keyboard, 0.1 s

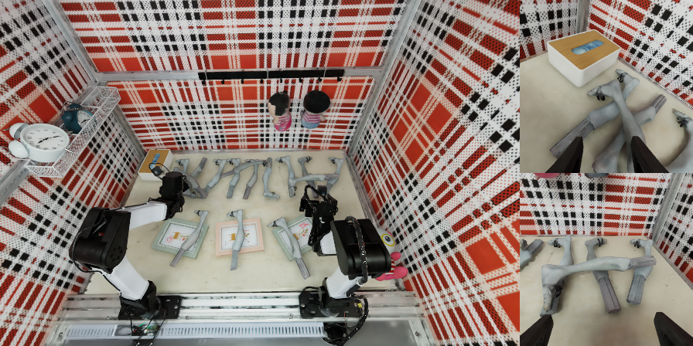R 225 772 510, 10 24 96, 99 -4 -10, 94. L -390 755 584, -39 44 81, 79 -28 54, 42. Camera 876, -1 77 64, 100 2 0

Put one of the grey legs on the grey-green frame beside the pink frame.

L> d5 f1 w12 k1 q1 l2 x1
